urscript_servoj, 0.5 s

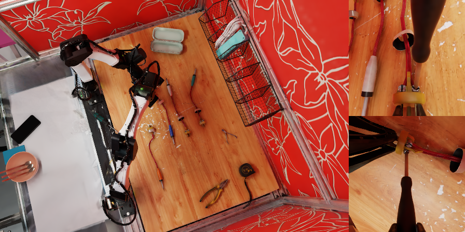R joints 54 131 123 -70 -11 24, 265 114 110, -3 28 -96, 51 -82 -25, 18. L joints 1 90 32 0 43 89, 305 195 40, 41 -68 -61, -85 -4 -52, 14. Camera 246 -350 1400, 9 24 -97, 94 -33 1
servoj([0.9493, 2.2908, 2.1488, -1.2203, -0.1961, 0.4191]) # right
rq_move(205) # right
servoj([0.0232, 1.5757, 0.5537, 0.0013, 0.7428, 1.5478]) # left
rq_move(217) # left

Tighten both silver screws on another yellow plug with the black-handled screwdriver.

servoj([0.8522, 2.1125, 1.7438, -0.8043, -0.4829, 0.8909]) # right
rq_move(243) # right
servoj([0.0220, 1.5688, 0.5594, 0.0114, 0.7580, 1.5467]) # left
rq_move(238) # left
